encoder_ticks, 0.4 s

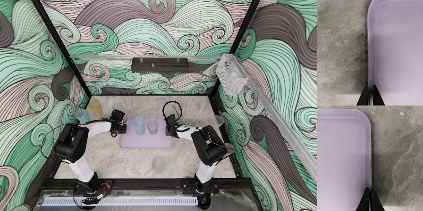R joints 27 101 50 -11 13 24, 357 -166 21, 52 0 -86, -1 -100 -1, 6. L joints -17 103 56 -24 -6 -17, 360 206 20, 36 0 -93, 0 -100 0, 6. Camera -130 -64 879, 65 0 -76, 0 -100 0
2359,3196,2614,1919,2197,2324,6,1854,3215,2688,1776,1975,1853,6

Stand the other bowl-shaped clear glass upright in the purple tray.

2362,3176,2623,1891,2202,2321,84,1853,3201,2697,1757,1973,1849,85
